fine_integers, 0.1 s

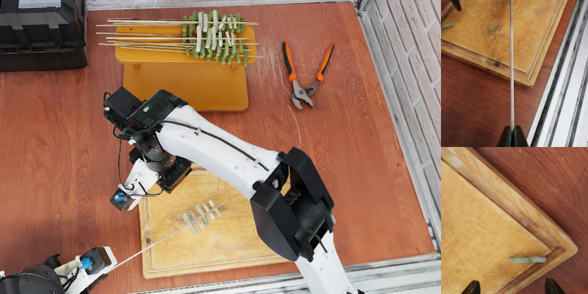R 287 18 64, -3 -1 -100, 66 75 -3, 52. L 89 123 106, 35 -62 -71, -87 -49 0, 1. Camera -4 -5 872, 40 -11 -91, -5 -99 10
28670,1838,6390,-11090,-29155,317,5184,8930,12300,10569,22389,-13030,9312,90

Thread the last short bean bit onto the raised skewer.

29380,2558,5897,-10910,-29428,192,5284,8925,12314,10554,22380,-13025,9322,0
